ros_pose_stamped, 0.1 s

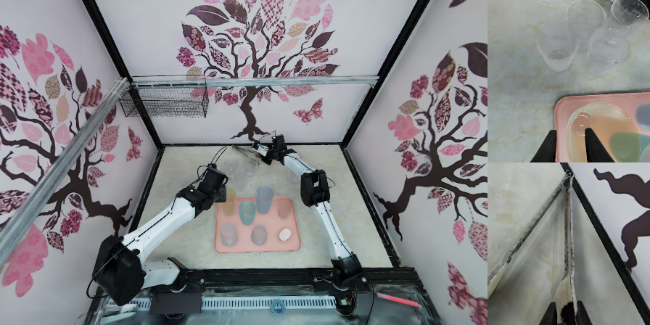R 644 -41 29, 55 58 -60, 84 -40 38, 17. L 309 166 177, 64 -7 -77, -3 -100 7, 26. Camera -138 47 896, 64 0 -77, -1 -100 -1
right_pose: {position: {x: 0.6441, y: -0.0408, z: 0.0291}, orientation: {x: -0.711, y: -0.544, z: -0.439, w: 0.071}}
right_gripper: {position: 0.0170}
left_pose: {position: {x: 0.3086, y: 0.1657, z: 0.1775}, orientation: {x: 0.939, y: -0.002, z: 0.341, w: 0.037}}
left_gripper: {position: 0.0258}

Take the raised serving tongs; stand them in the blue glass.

right_pose: {position: {x: 0.6448, y: -0.0428, z: 0.0279}, orientation: {x: -0.713, y: -0.544, z: -0.439, w: 0.062}}
right_gripper: {position: 0.0151}
left_pose: {position: {x: 0.3086, y: 0.1657, z: 0.1775}, orientation: {x: 0.939, y: -0.001, z: 0.341, w: 0.038}}
left_gripper: {position: 0.0265}
